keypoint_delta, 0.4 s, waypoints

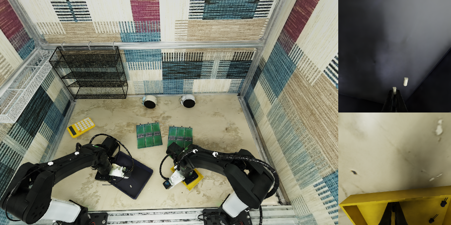R 71 868 302, 0 100 0, -55 0 83, 5. L -293 868 314, -2 100 0, -12 0 -99, 4. Camera 884, 0 77 63, 100 1 0

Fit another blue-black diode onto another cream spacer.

R507485499490499496496500488 L495482502512500501511500492
